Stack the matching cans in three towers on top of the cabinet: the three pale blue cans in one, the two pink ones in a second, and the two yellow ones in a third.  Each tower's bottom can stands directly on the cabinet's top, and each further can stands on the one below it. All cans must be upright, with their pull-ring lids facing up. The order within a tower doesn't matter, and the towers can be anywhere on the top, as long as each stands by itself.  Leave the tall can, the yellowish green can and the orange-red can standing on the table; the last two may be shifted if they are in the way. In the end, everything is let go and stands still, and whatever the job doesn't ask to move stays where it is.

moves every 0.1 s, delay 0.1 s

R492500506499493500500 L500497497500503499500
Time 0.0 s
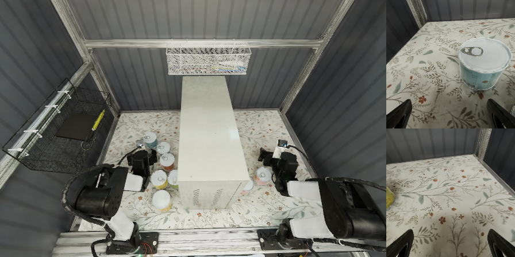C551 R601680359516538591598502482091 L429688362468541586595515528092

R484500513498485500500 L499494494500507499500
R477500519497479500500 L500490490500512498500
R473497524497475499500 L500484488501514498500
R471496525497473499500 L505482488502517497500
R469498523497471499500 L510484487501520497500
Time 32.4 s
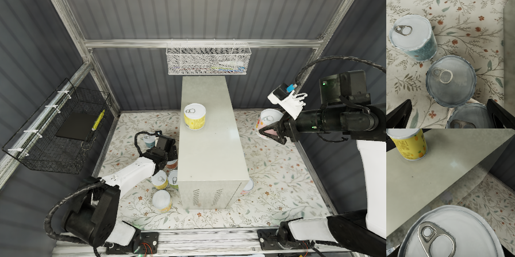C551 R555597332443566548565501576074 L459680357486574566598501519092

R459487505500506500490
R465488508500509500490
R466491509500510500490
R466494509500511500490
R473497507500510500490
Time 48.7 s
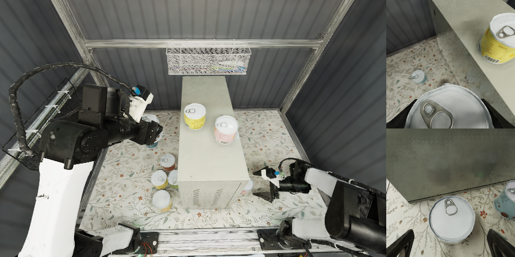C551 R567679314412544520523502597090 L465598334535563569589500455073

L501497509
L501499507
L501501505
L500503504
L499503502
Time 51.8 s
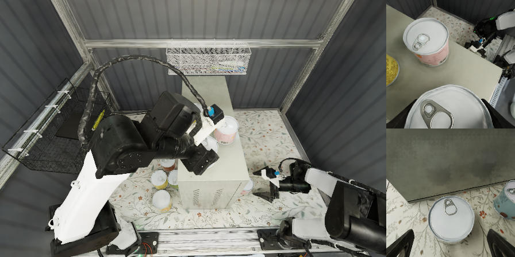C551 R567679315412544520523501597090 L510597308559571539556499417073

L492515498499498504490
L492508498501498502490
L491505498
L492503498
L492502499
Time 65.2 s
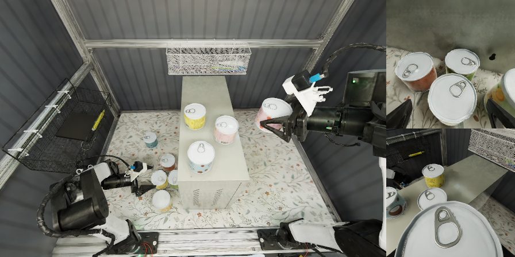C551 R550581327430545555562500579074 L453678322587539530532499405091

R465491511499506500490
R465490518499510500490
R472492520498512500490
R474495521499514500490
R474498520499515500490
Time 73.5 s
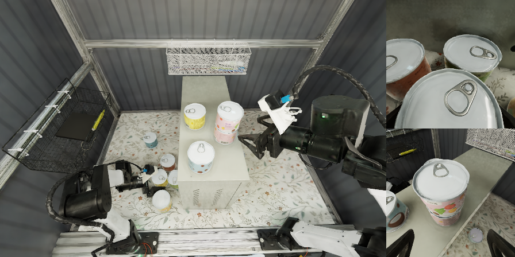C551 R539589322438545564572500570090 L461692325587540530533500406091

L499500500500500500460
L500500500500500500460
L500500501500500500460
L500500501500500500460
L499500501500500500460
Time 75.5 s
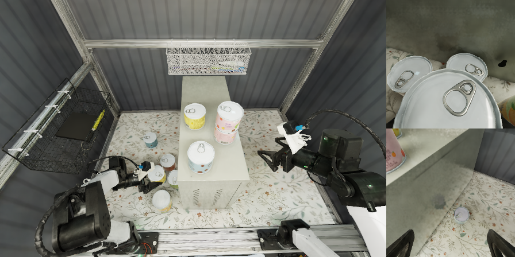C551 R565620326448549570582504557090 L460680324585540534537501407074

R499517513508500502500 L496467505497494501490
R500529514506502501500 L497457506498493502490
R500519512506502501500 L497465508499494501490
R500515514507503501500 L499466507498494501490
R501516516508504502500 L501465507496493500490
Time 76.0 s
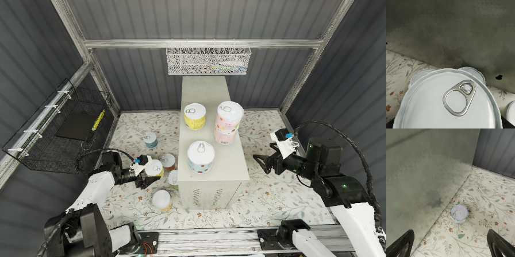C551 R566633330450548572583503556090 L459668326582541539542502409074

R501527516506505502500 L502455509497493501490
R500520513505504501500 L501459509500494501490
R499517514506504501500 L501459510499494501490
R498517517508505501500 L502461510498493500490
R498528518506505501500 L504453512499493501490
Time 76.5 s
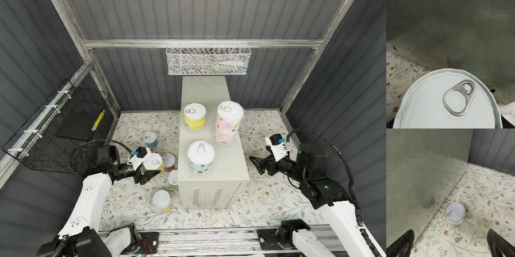C551 R566645334453547575586502552090 L460655327580542542547498412074

R498521515505505501500 L502459511501493501490
R498517516507505502500 L501457512502493501490
R496517518508505502500 L500457512501493501490
R496526518507506502500 L500450514502493501490
R496517516506505502500 L499456512504494502490
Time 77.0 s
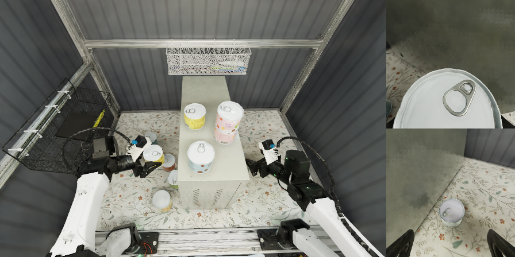C551 R566661339458547578588502547090 L463639329578542546552496415074

R495515517507506502500 L499457512504494502490
R494512519509506502500 L499456511503494502490
R492522519508506502500 L499448513504494501490
R495516515507506502500 L498457513504495501490
R494509515509506502500 L499460514503495501490
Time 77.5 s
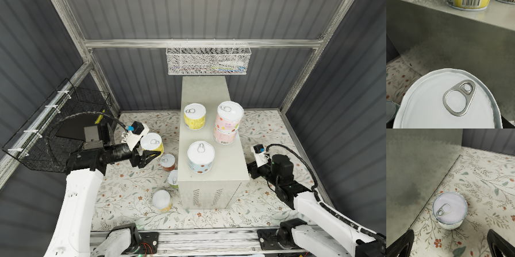C551 R564674343463549578591501542090 L464625331577541550555497417074

R492503517511506503500 L500460514502494501490
R490510517509506503500 L501451516504494501490
R494507513508505503500 L499457513505494502490
R497494510509504503500 L500457513505494501490
R498483508510503504500 L502457514504494501490
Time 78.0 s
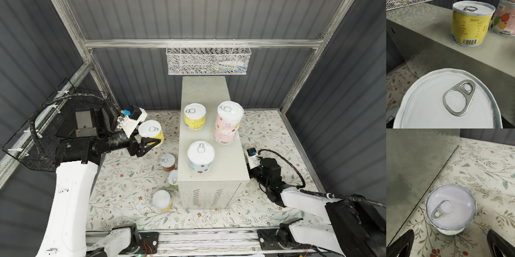C551 R562684346467549581592500538090 L465611334576540552558496418074

R497484505508502503500 L504451517505493501490
R497490502505501502500 L502459515505494502490
R497493500503500502500 L503459515505493501490
R498494500503500502500 L504461515505493501490
R498495500 L505459516505493501490
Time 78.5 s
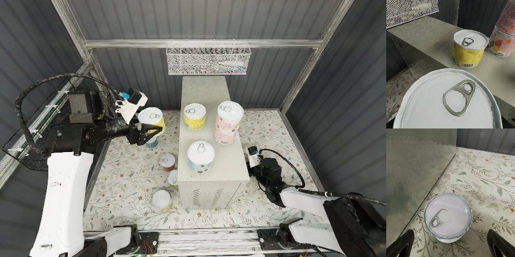C551 R561681348467543584593500536090 L469598337575540553560495420074

R498496500 L504461515506493501490
R499497500 L503466514506492501490
L502472514506493501490
L502475514506493501490
L500476514507493501490
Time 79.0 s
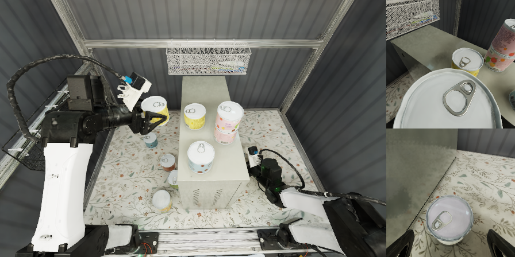C551 R561680348467541585593500536090 L473588339574540554562493421074

L500477513508494501490
L499477512509494501490
L499476512509494501490
L500475513509494501490
L499476512509495501490
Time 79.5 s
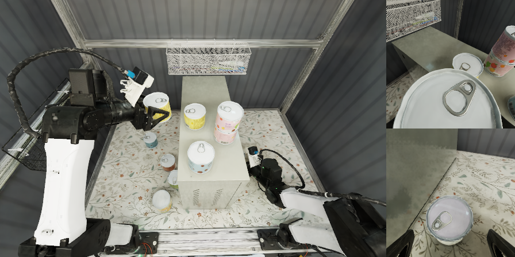C551 R561680348467541585593500536090 L475586340573541555563492423074

L497479512509495501490
L495482510509495501490
L495483510510495501490
L496482510510495501490
L496482510510495501490
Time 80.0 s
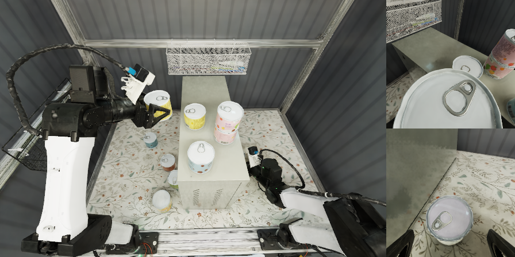C551 R561680348467541585593500536090 L475585341572541556564492423074

L497482509510496501490
L498483507510498501490
L499487506508499500490
L500492504505500500490
L500496502
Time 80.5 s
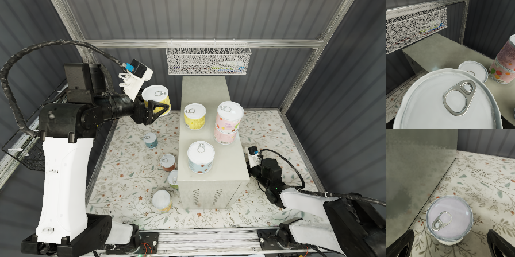C551 R561680348467541585593500536090 L474581343570538561566498425074

hold
hold
hold
hold
L513496505499499501490
L526491510498498502490
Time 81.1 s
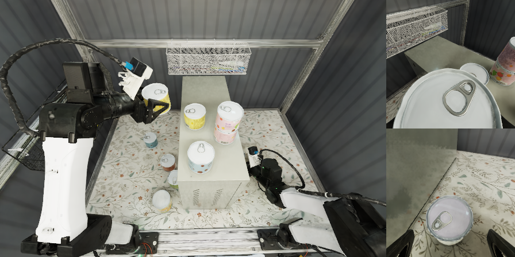C551 R561680348467541585593500536090 L475580344570536562566500425074

L526492510498498501490
L526501513495495501490
L526508516493493502490
L526505518495492502490
L532510514495493502490
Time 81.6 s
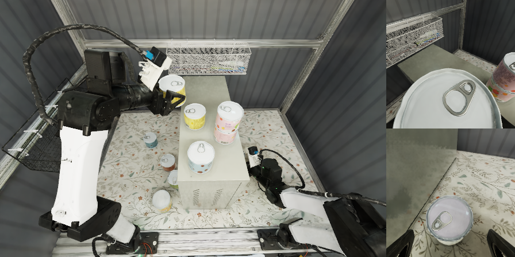C551 R561680348467541585593500536090 L490575348571536561565502424074

L528516510494491502490
L521514507496492501490
L515517507497493501490
L508520509499493501490
L503515505501493500490
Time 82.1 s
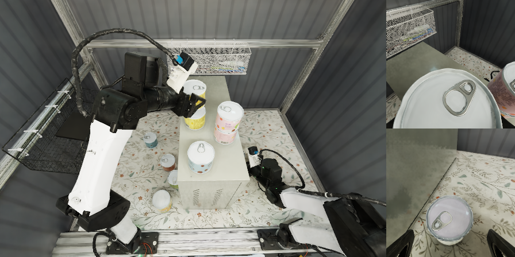C551 R561680348467541585593500536090 L502585350567544560567498426074

L500501500504495498490
L499491497507496496490
L497492497506497497490
L497497498505497497490
L497497499504498498490
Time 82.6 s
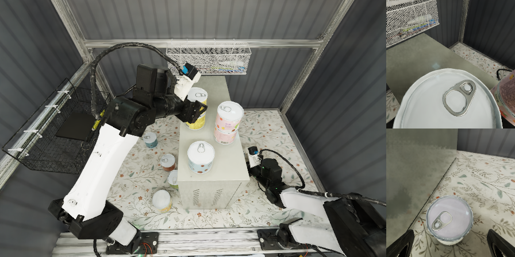C551 R561680348467541585593500536090 L503589350565544562570499428074

L497500498504498498490
L497503498503498499490
L497503498
L497503498
L498503498
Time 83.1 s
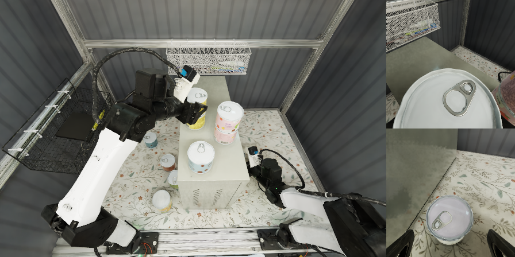C551 R561680348467541585593500536090 L503589350566540564570500429074

L497503498
L497503498
L497503498
L497503498
L497503498
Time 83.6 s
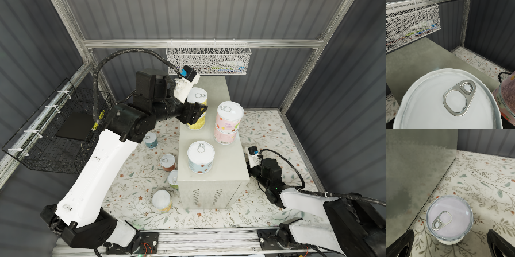C551 R561680348467541585593500536090 L503589350565539565570500429074

L498503498
L498503499
L499503499
L499503500
L499503500
L499503500
L499503499
L499502499
L500503499
L500503499
L500503500
L499502500498500500519
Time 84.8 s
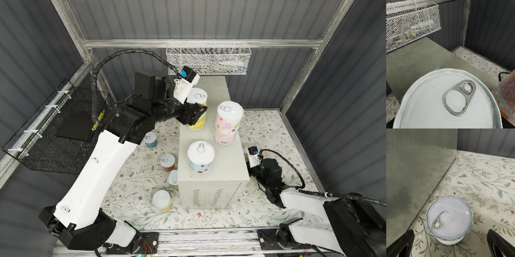C551 R561680348467541585593500536090 L503589349565539565571501429074

L500502500499500500519
L500502499499500501517
hold
hold
hold
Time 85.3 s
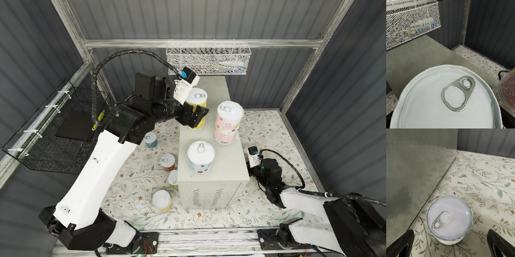C551 R561680348467541585593500536090 L502590349565541565571500429091

R499503501503500501500 L493497495
R498506503506500502500 L486495488
R498514504505500501500 L476494479
R497517506504500501500 L467495474500499499500
R497504507506500502500 L476500481
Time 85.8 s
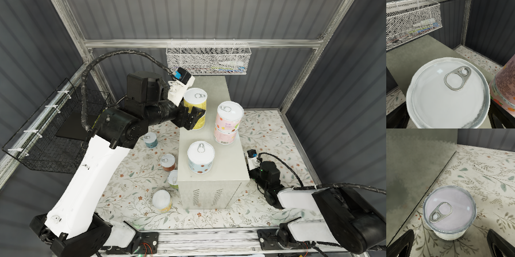C551 R561688347467544584593500536090 L496587344563539567572500431091

R494500512506500502500 L479504484
R493498515506500502500 L482510488497502501500
R493500516504500501500 L482514492496502502500
R491499520504500501500 L491512493497503502500
R489495523504500501500 L499508496498504501500
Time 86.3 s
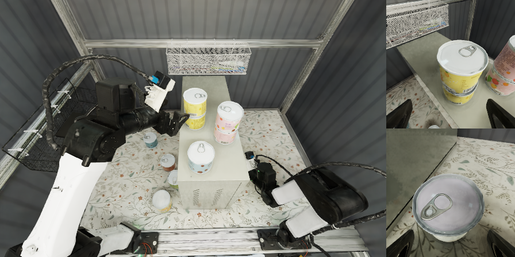C551 R561692349468544584593500536090 L486586338562538569575500433091

R489497521503500501500 L504508498498504501500
R491498518503500501500 L504509501498503501500
R492500515 L503509502498503501500
R493500514 L503508502498503501500
R492498515 L503506502
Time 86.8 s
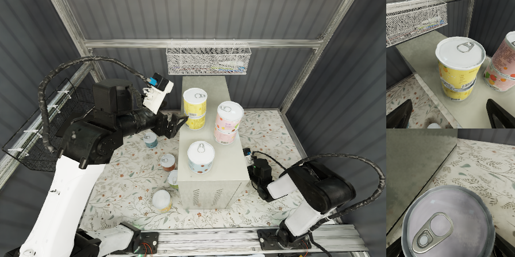C551 R559694354468544584593500536090 L486587338563539567573500432091

R492496515503499501500 L502504502
R492497515 L502504502
R493497512 L501504503
R494499509 L501503503
R495499506 L501502502
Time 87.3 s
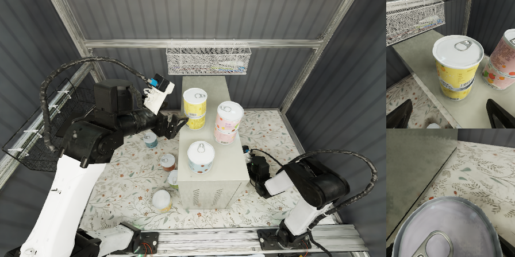C551 R557693358468543585593499536090 L487588338564540566572500430091

R495499506 L500501501
R495499506
R495499506
R496498505
R497497503
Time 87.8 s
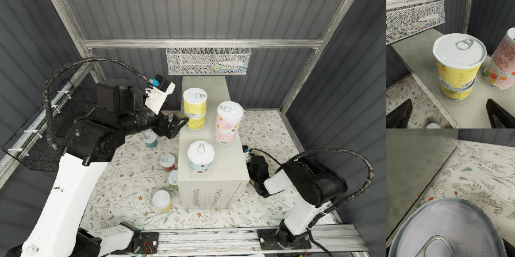C551 R557694359468543584593499536090 L487589338564540565572499430091

R498497502
R499498501
hold
hold
hold
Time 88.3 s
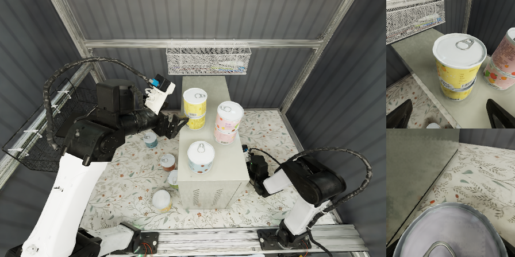C551 R556693359467541585593499536090 L487589338564540565572499430091

R501500500500500500460
R500500500500500500460
R501500500500501500460
R501500500500501500460
R500500500500500500460
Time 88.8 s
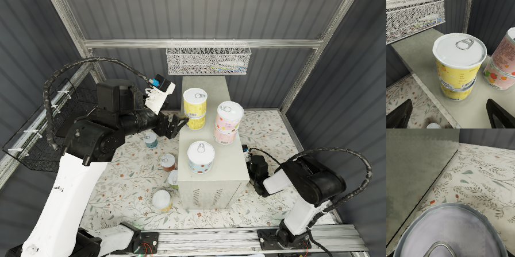C551 R556693359467541585593499536073 L487589338564540565572499430091

R504489495 L486504498501497499500
R508477490500498500490 L472510496501495499500
R509475488 L471509495501496499500
R510464486501497501490 L475509499504497498500
R511462485501496501490 L479515504504498498500
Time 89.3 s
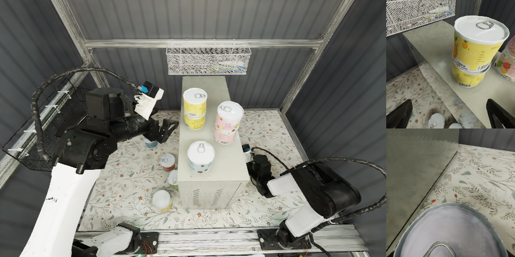C551 R558688357467542584593499537073 L477593337558542570577498436091

R512460480500495500490 L476525509503497499500
R509470483500495500490 L484515509504499499500
R507474481498495500490 L487513511506499499500
R506476479496494499490 L488515512507498498500
R508465478497494500490 L483522515506496498500
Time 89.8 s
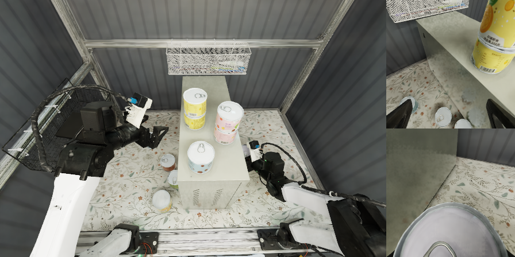C551 R562675352464541584592500539073 L468604339553542574582497443091

R505464485500495500490 L487514513506497499500
R503460487501495501490 L488513516507497499500
R502461485500494500490 L489516517507497499500
R504456481500494500490 L486524518506495499500
R503458485502495501490 L490515516506496499500
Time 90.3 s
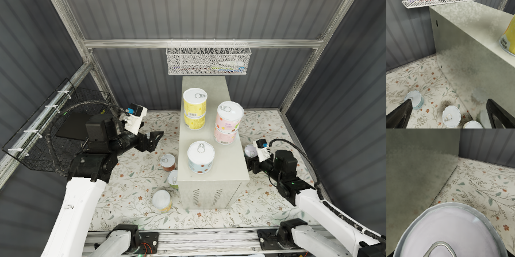C551 R565662345461544581590500543073 L460619344546541579587497450091

R501457484502494501490 L489514517507495499500
R500459482501494501490 L487515520508494499500
R500454479501494501490 L484524522507492499500
R499457482502495501490 L487517519506493500500
R499456481503494501490 L487516521506493500500
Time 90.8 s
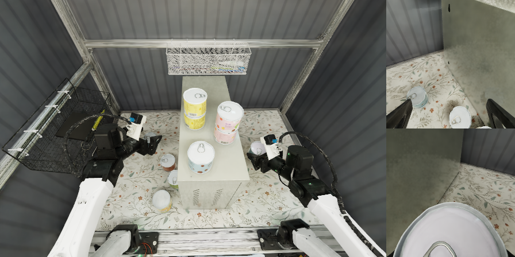C551 R567649341458544580589500546073 L456630349542539582589497455091

R499458479501494501490 L485518524506492500500
R499453477501494501490 L482529526505490499500
R498457480503495501490 L486523521504492499500
R496456478503494501490 L486520521505491500500
R496458476502495501490 L485517523507491500500
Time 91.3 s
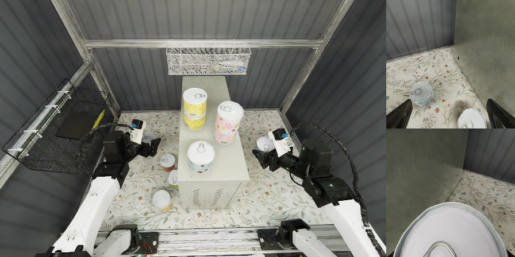C551 R567634335455543578587500550073 L451643355534538586593498464091

R496453475502494501490 L483526526506490500500
R496459479503495502490 L485522521505492500500
R493461477502494502490 L485520522506491500500
R491463476500495501490 L484517523508491500500
R490456474501494501490 L483525525507490500500
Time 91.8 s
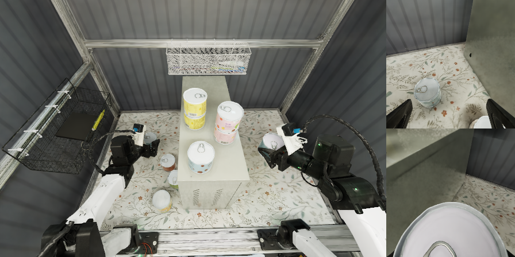C551 R566622329453543577585500552073 L447655360527537589596499472091

R492462478502495501490 L485520520505491500500
R492466479501497501490 L485518520507491500500
R490470478 L484515522508491500500
R488466477500497501490 L484522523507491500500
R493468482 L485520519506491500500
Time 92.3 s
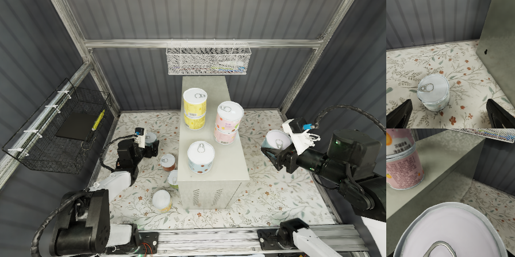C551 R560606320446542573580499560073 L442670367518537591598499481091

R497476487 L487512517507492500500
R497482489 L488506515507493500500
R498484491500502502490 L490505514506494500500
R500484493501502502490 L491506511505495500500
R501483494502503502490 L492505510504495500500
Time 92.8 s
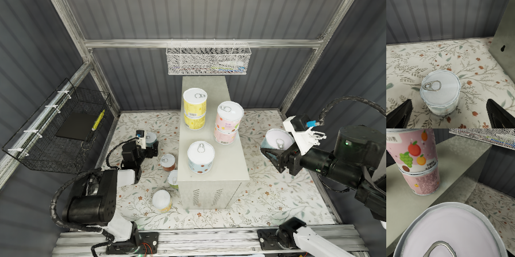C551 R557600317446544572579499561073 L439677371512534593599500488091

R500483494503502503490 L492504509504496500500
R500483494503502503490 L493504508503496500500
R501483495503502503490 L493505508503496500500
R500482495503501503490 L493506508503496500500
R501484496503501503490 L494504507503497500500
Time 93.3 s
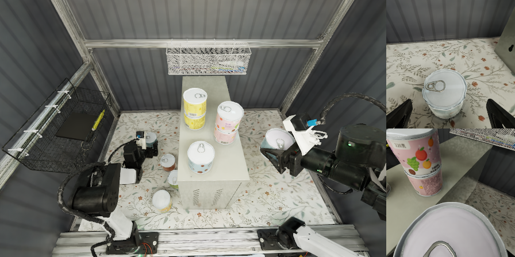C551 R556598315446544571579499561073 L438679373509532594600500491091

R502486497503502503490 L496501506502498500500
R503488497503502503490 L496498505502498500500
R503488497503501503490 L496498505
R503487497504501504490 L496498505
R503487497504501504490 L496498505
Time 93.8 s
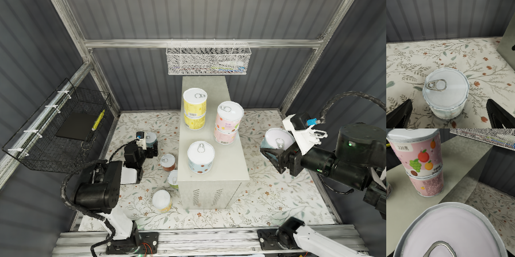C551 R556598315446545571579499561073 L437680373508532594600500492091

R502488498504501504490 L497498505
R501490500503501503490 L498498504
R501492500503501502490 L499497504
R500493501503500502490 L500497502
R500495501
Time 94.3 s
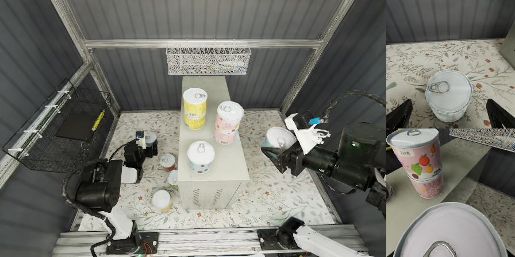C551 R556596315446543572580500560073 L437680374506531595600500493091

R500497500
hold
hold
R499502501
R499503501
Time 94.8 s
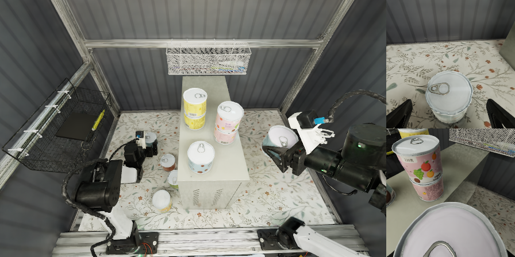C551 R556594315445541573580500560073 L436680375506531595600500493091

R498503500
R498503500
R498503500
R499503500
R499503500
R487496496
R474489491499498499490
R466480487
R472476493500505500490
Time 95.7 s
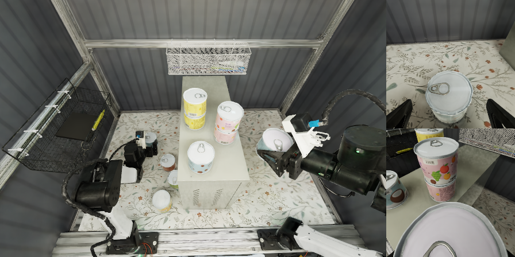C551 R546591310437540567572499569073 L436680375506531595600500493091

R479480497499510500490
R482482498499511499490
R481484499499510498490
R482481497500509499490
R480483499500508499490
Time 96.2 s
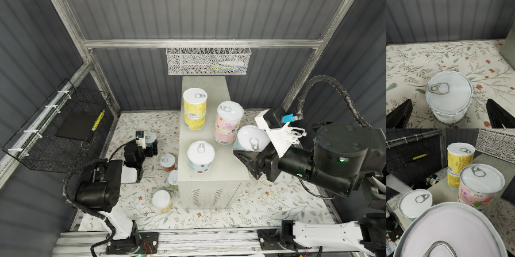C551 R529583306436540565571500570073 L436680375506531595600500493091

R477487500500507498490
R475490501500506497490
R472495503500505496490
R471498506500503496490
R476501507501503496490
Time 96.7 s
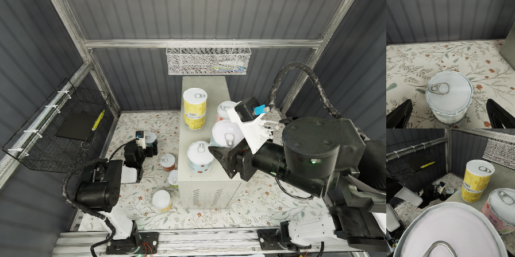C551 R512577305435540565571501570073 L436680375506531595600500493091

R478508508501502496490
R481511509501501497490
R487508507
R489512507
R491515507
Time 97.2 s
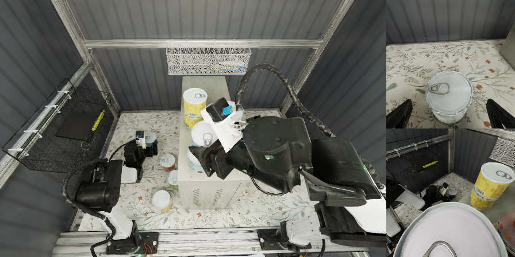C551 R503581306435541564570499571073 L436680375506531595600500493091

R494517507
R502505505
R509494503502502505490
R513489503502502506490
R513493503502502504490
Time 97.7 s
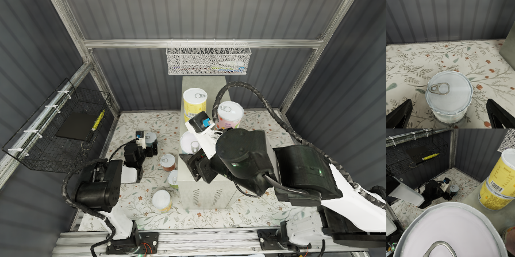C551 R498589307437545563570497572073 L436680375506531595600500493091

R511497503502502503490
R509500503502502502490
R509501503502502502490
R510501503
R509501503
